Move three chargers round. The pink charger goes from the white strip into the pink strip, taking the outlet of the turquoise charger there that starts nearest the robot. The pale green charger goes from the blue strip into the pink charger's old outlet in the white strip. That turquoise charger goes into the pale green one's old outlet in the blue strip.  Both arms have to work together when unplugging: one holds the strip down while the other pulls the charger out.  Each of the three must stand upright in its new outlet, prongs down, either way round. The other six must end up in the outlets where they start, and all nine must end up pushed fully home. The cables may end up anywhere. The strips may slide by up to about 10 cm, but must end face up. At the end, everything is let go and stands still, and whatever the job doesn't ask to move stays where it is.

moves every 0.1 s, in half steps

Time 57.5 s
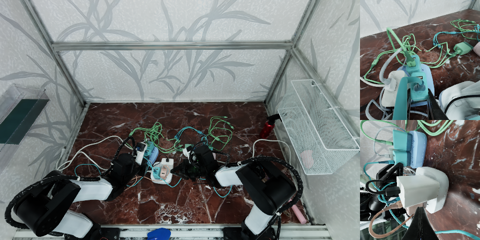C550 R484709347412545515546589500001 L453709367533549581591507458026

L476600458465502521490
L471616449461502524490
L471610446461502524490
L470606444461502524490
L469604443461502524490
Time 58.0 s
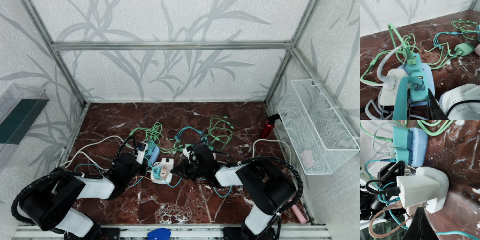C550 R484709347412545515546589500001 L454710368533548581591506459026

L466606443461502524490
L473578455470502520490
L481550467480502514490
L489524478491502508490
L494498489501502502490
L494502489
L494502489
L494502489
L496502488
L496502488
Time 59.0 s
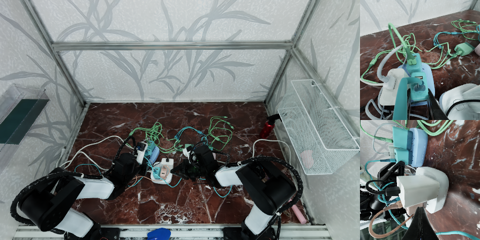C550 R484709347412545515546589500001 L454710368533549581591506459026

L494502489
L495502491
L498502494
L497502497
hold
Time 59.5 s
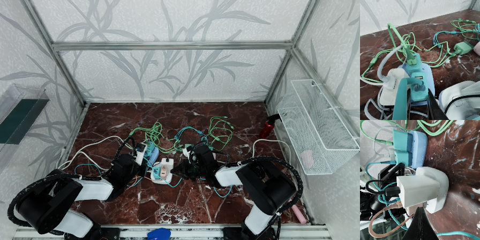C550 R484709347412545515546589500001 L453710366534549581591506458026

hold
hold
hold
L502502499500500500514
L504500499499498498509
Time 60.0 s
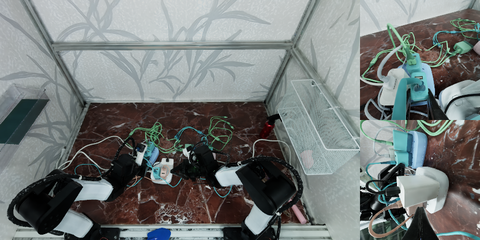C550 R484709347412545515546589500001 L454710366534549580590507458031

L503502495499498498507
L501502494
L496502488
L492500481
L488494469
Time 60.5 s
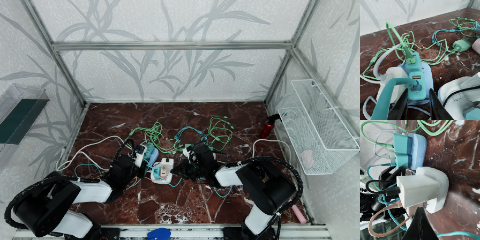C550 R484709347412545515546589500001 L453710364534549580590507457034

L484486461
L477474456499496508500
L473464457501496517500
L465454464503494523500
L457448473507492528500
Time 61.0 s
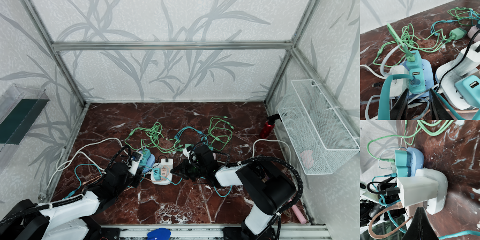C550 R484709347412545515546589500001 L447707353530554578588514456034

L451446478507492531500
L447448479505492532500
L464454493505492522500
L481456505507492512500
L496462514508494504500
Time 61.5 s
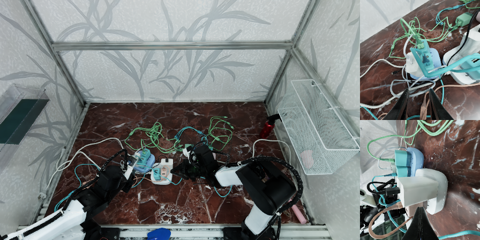C550 R484709347412545515546589500001 L439704347520560577585529456034

L504460520512494498500
L509450524515494493500
L511446527517494489500
L512450524515494490500
L508464519511496491500
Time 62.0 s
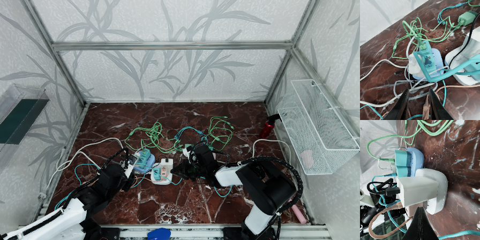C550 R484709347412545515546589500001 L439702348518559578585531457034

L506476513509496492500
L505486509505498493500
L502494506
L501498502
hold
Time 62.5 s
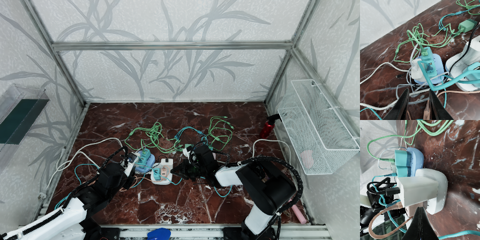C550 R484709347412545515546589500001 L440700349519557580586530459034

hold
hold
L502468467500498497474
L504434435501494494474
L535414433501482489487
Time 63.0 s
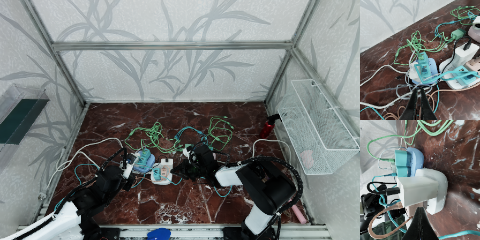C550 R484709347412545515546589500001 L444690344525551583587526458006

L554426449496466488500
L554478477489456493500
L542514497490450498500
L530516509496450493500
L512502508502460493500
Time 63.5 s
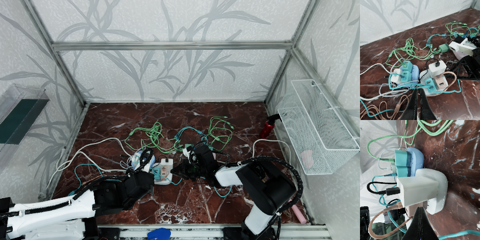C550 R484709347412545515546589500001 L463684340516553583594516471005

L524498511505466491500
L533508512505468491500
L551520512503468495500
L535518508503474497500
L512536506504480499500
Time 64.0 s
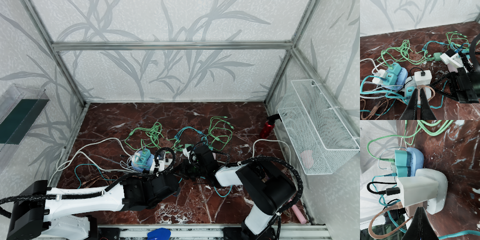C550 R484709347412545515546589500001 L476685342509551585599505486005

L494560502505482503500
L494584502504486507500
L489596499502490512500
L480588498502494512500
L478564495503494510500
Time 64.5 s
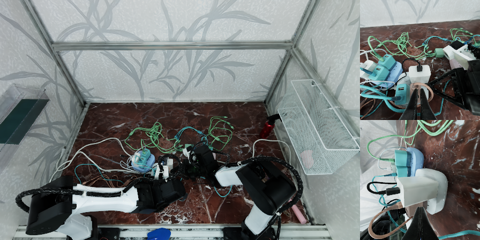C550 R484709347412545515546589500001 L478697343506551586600503492005

L478550492505496509500
L478540482504496512500
L473536473504496515500
L470532470503496516500
L466534474502496519500
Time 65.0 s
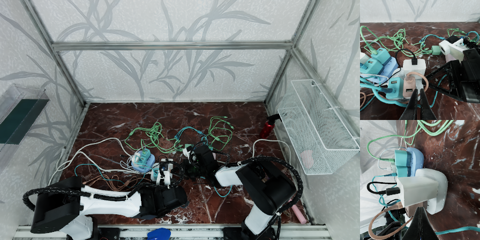C550 R484709347412545515546589500001 L481700339509550586600497491005

L460538479502494522500
L456540481502494524500
L455542483501496527500
L455540483501496527500
L453536487501496527500
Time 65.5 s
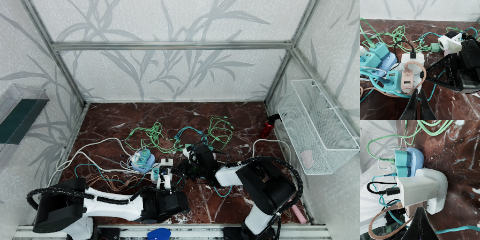C550 R484709347412545515546589500001 L481702336509550586600495492005

L454532491501496527500
L454528494501496527500
L455526495503496529500
L455526495503498529500
L455526495504498527500
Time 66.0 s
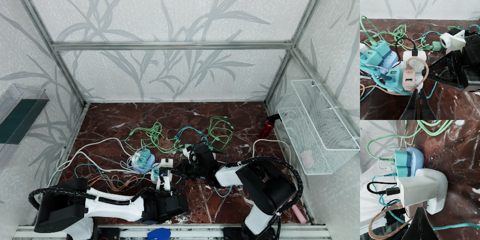C550 R484709347412545515546589500001 L480704336507550586600498493005

L461522496502498524500
L472514497502498519500
L486506499502500512500
L494500499
hold
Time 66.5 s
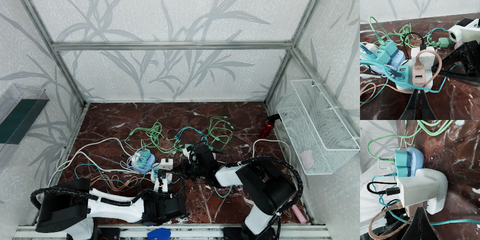C550 R484709347412545515546589500001 L475706335502549587600507494005

hold
hold
hold
L501494486489504499500
L503488472477508498500
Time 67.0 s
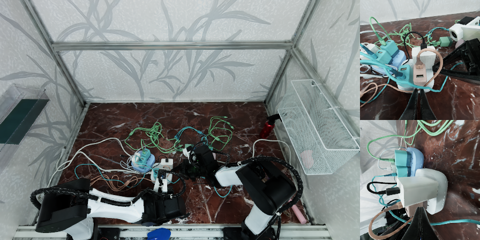C550 R484709347412545515546589500001 L475706334501550586599510493005

L502456477466514497500
L508422488456516490500
L512424524451518488500
L506448552448520493500
L503508544446526500500
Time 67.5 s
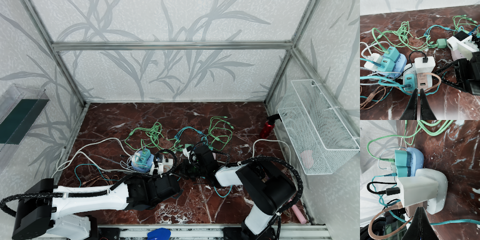C550 R484709347412545515546589500001 L473694340506567574599504488005

L513546523443532500500
L526556494455532495500
L535552482465526492500
L534536472478518489500
L529526466486512486500
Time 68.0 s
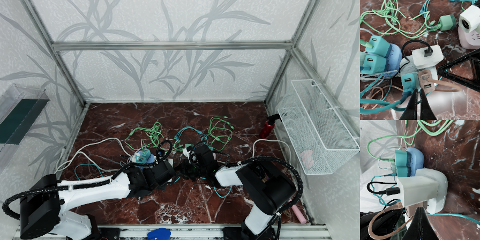C550 R484709347412545515546589500001 L471703340510582557597505477005

L522534454491508486500
L520544445493504485500
L512554436493502485500
L508552440496498483500
L517526463499494480500
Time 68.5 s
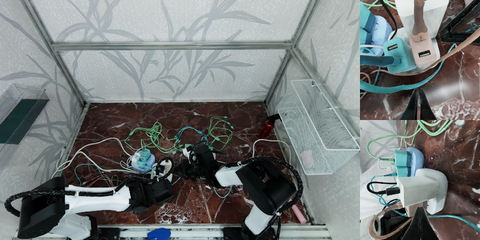C550 R484709347412545515546589500001 L469716328511585552595506470005

L518516465504492479500
L518510462504492479500
L515506475516488482500
L516494497526482484500
L527470533539476484500
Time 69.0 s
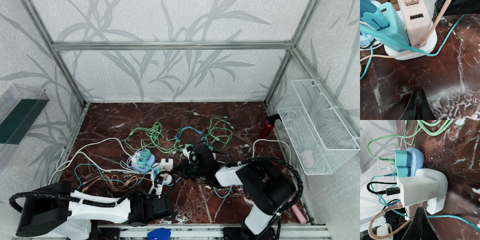C550 R484709347412545515546589500001 L469719322511580559596507473005

L529456551544474485500
L534440560547474485500
L543424563547476482500
L541426557549478484500
L535434549550478485500
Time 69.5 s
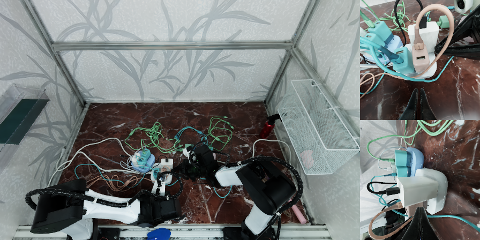C550 R484709347412545515546589500001 L473712331504561580598512487005

L524454532535484487500
L519466520523490487500
L516472513513492484500
L518478509507494487500
L518482506504496486500
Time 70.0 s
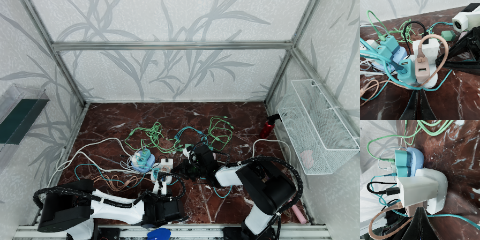C550 R484709347412545515546589500001 L473709334500551586599512492005

L519484505503498487500
L515488503502498490500
L510492502502498493500
L506496501
hold
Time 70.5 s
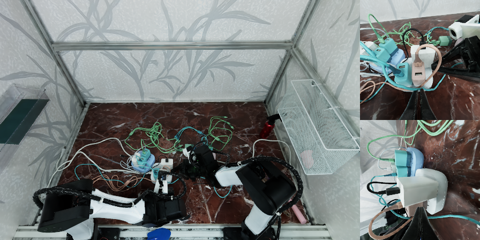C550 R484709347412545515546589500001 L476707334502549587600507494005

hold
hold
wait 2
L506500492
L512498483
L521492485
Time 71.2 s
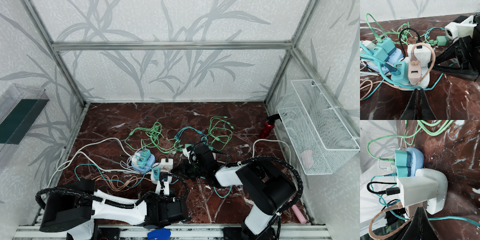C550 R484709347412545515546589500001 L478707333503549587600506493005

L524486491
L512478508
L502472519498498507500
L488480520498500507500
L484484521499500508500
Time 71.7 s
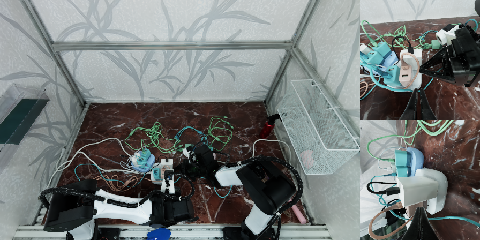C550 R484709347412545515546589500001 L482703334503549587600505493005

L484488515498500507500
L488490507
L491492505
L493492504
L491492505
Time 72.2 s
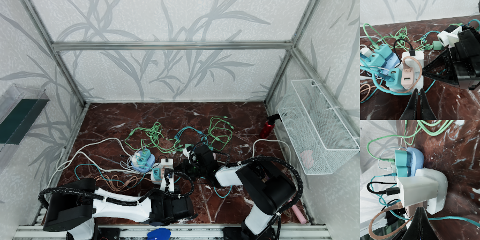C550 R484709347412545515546589500001 L482703335502548587600507494005

L493492504
L491494502
L494500499
L496506498
L496508498
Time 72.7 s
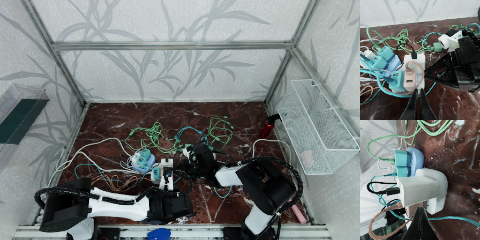C550 R484709347412545515546589500001 L481701335502548587600507494005

L497508497
L499506498
L499504498
L499504498
hold
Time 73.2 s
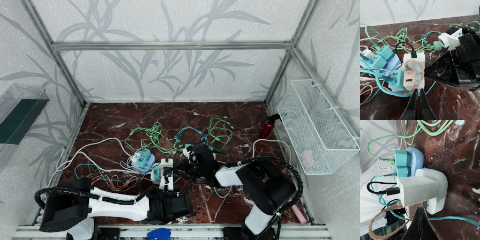C550 R484709347412545515546589500001 L481702335502549587599507493005

hold
hold
R488512502500488500500 L495502504500502500539
R478526505500476500500 L494500508500502500539
R475532505500476500500 L496500514500502497522
R478528502500482500500 L504496517
